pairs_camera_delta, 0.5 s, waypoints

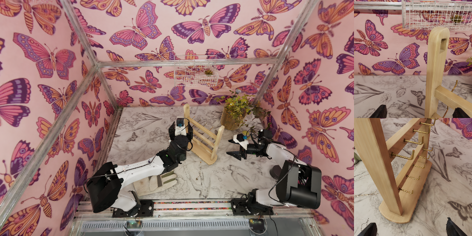R 302 167 837, -83 3 56, 35 -75 56, 75. L 23 32 760, 6 -73 68, 100 1 -7, 70. Camera 904, -2 -64 -77

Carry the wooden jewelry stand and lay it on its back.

R: position x=-19 y=+10 z=-26 rotation rx=-0.3 ry=-7.2 rz=-5.1 grip=-1 | L: position x=+31 y=-13 z=-25 rotation rx=+0.5 ry=-1.7 rz=-0.5 grip=-1
